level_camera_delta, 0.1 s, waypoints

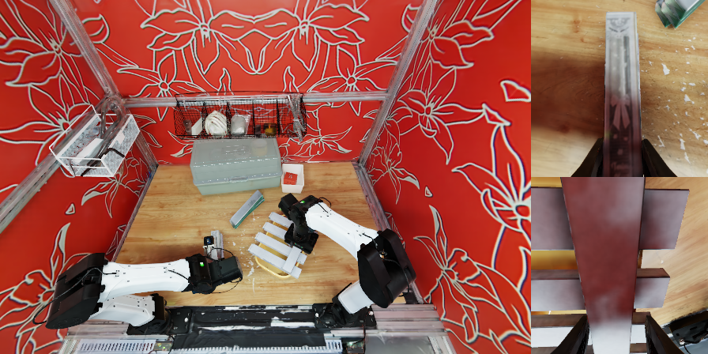R 104 765 339, 2 100 -3, 86 -3 -50, 49. L -203 800 292, -12 82 56, 98 2 18, 32. Camera 859, -2 74 67, 100 3 0

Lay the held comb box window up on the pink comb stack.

R496498504502499501501 L503500500500500500493
